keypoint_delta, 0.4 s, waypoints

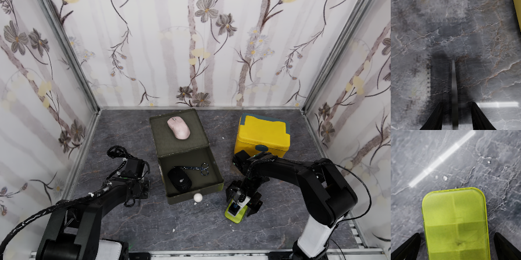R 182 870 319, -23 93 -30, -78 1 63, 89. L -214 872 383, 0 93 36, 100 0 0, 31. Camera 886, 1 78 63, 100 -1 0

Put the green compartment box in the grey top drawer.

R500500501469501524530500477 L498509495494503493503502493
